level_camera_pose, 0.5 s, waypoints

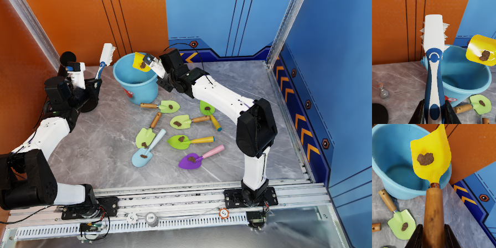R -85 630 628, -38 57 73, 57 -48 67, 22. L -347 636 592, 30 27 92, 95 -16 -26, 22. Camera 878, 0 85 53, 100 0 0
R479658407462557573557452567022 L413659398530527592595484474022

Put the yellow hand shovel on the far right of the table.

R482647422452546574541437566000 L413659398530527592595484474000
